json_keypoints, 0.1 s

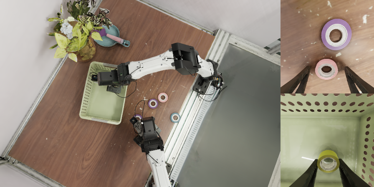R 440 -24 35, 35 13 -93, 32 -95 -1, 48. L 167 119 17, 18 -8 -98, -33 -94 1, 85. Camera 213 79 942, 8 -14 -99, -89 -45 0
{"right": {"points": [397.9, -39.5, 146.4, 428.7, 8.0, 35.3, 450.3, -56.1, 34.5]}, "left": {"points": [144.5, 128.2, 134.6, 149.2, 69.8, 17.5, 184.0, 168.4, 16.5]}}

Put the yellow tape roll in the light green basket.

{"right": {"points": [399.6, -42.9, 139.9, 438.1, -18.3, 28.4, 445.3, -39.7, 28.4]}, "left": {"points": [142.8, 130.3, 132.7, 147.0, 74.2, 14.5, 181.1, 173.0, 15.1]}}
